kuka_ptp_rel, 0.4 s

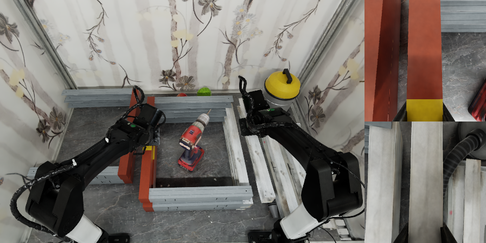R joints 12 95 72 -41 14 4, 396 -259 140, 45 -15 -88, 5 -98 19, 34. L joints -30 94 70 -39 -14 -27, 367 147 139, 51 0 -86, 0 -100 0, 32. Camera -81 20 876, 57 -1 -82, -2 -100 -1

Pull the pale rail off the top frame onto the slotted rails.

R: PTP_REL {A1 -0.23, A2 -0.36, A3 2.08, A4 -1.47, A5 0.84, A6 2.16}
R: GRIP(0.0)
L: PTP_REL {A1 0.32, A2 -0.08, A3 0.35, A4 0.91, A5 0.34, A6 -0.46}
L: GRIP(0.0)
